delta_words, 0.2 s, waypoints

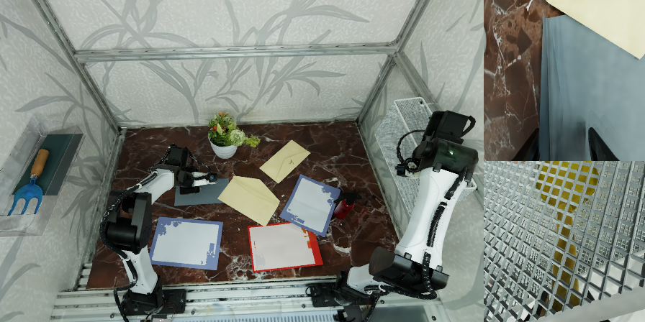R 554 592 348, 80 59 7, 18 -35 92, 33. L -179 936 518, 31 89 34, 6 34 -94, 44. Camera 968, 0 83 56, 100 1 0

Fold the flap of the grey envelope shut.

R left 20 up 9 tipaway 4 ccw 2 tipright 2 open 7 L right 3 up 6 near 22 tipnear 8 tipright 1 open 1
